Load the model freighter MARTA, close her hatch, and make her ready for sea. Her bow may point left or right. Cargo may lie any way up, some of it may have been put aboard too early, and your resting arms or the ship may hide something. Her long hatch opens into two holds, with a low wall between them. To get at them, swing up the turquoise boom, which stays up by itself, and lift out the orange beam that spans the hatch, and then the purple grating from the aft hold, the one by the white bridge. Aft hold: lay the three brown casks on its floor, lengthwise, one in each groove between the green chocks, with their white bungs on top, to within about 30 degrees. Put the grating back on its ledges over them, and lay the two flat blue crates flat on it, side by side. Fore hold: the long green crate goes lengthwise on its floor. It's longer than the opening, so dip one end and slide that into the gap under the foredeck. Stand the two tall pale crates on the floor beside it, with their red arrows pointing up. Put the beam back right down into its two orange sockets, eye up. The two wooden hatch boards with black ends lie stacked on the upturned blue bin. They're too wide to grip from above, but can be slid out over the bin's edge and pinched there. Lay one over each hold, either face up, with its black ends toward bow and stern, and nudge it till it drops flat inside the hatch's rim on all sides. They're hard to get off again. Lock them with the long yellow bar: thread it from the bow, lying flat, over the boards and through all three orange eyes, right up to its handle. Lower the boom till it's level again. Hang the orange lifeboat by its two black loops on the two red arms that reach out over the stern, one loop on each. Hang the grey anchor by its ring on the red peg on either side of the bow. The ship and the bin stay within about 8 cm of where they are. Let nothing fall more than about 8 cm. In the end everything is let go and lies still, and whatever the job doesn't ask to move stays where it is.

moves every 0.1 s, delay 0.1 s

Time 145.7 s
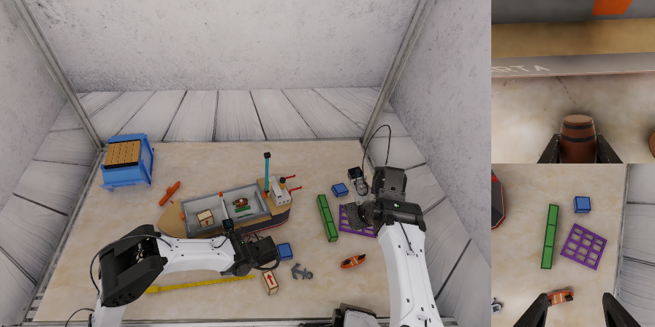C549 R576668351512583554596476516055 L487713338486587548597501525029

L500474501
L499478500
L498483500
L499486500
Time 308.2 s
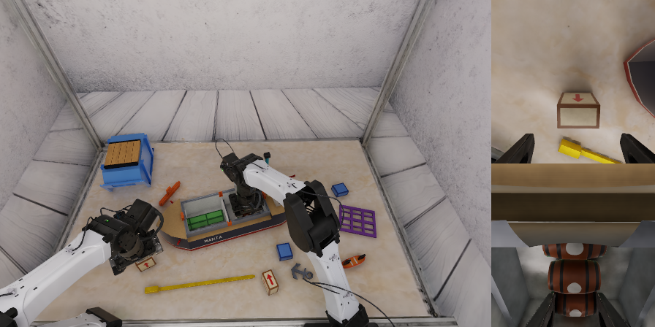C549 R497707371500600500596500528041 L420697331485596524586501551080

hold
R500499500500500499514
R500499500500500499513
R500499500500500499510
hold
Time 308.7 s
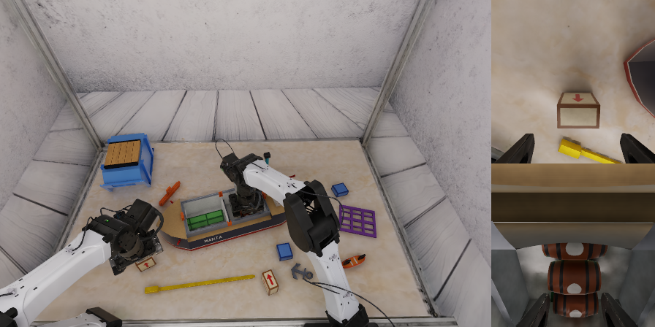C549 R497708371500600500596500528052 L420697331485596524586501551080

R500498500
R499498500
R499498500
R499498501
R499498501
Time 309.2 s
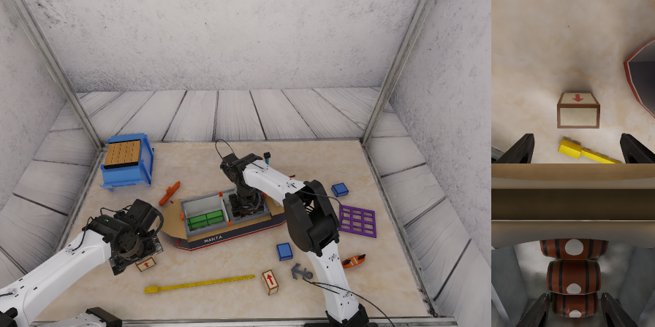C549 R498708371500600500596500528053 L420697331485596524586501551080

hold
hold
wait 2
R500495501 L502510504501501499500
R500491501501501500500 L504519509503502498500
